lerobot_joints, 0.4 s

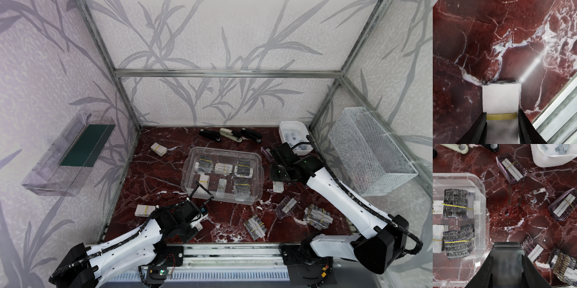R joints 29 75 69 -61 17 34, 278 -200 187, 46 -7 -88, -14 -99 0, 31. L joints -50 48 21 -47 0 3, 98 179 21, 17 -23 -96, -80 -60 0, 40. Camera -120 76 883, 63 -1 -77, -1 -100 1
{"right_j1.pos": 29.5, "right_j2.pos": 75.4, "right_j3.pos": 69.2, "right_j4.pos": -61.4, "right_j5.pos": 17.2, "right_j6.pos": 34.2, "right_grip.pos": 34, "left_j1.pos": -49.7, "left_j2.pos": 48.1, "left_j3.pos": 21.2, "left_j4.pos": -46.6, "left_j5.pos": 0.4, "left_j6.pos": 2.6, "left_grip.pos": 43}

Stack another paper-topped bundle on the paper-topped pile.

{"right_j1.pos": 29.5, "right_j2.pos": 75.4, "right_j3.pos": 69.2, "right_j4.pos": -61.4, "right_j5.pos": 17.2, "right_j6.pos": 34.2, "right_grip.pos": 24, "left_j1.pos": -49.6, "left_j2.pos": 47.0, "left_j3.pos": 28.6, "left_j4.pos": -55.0, "left_j5.pos": 0.5, "left_j6.pos": 2.7, "left_grip.pos": 0}
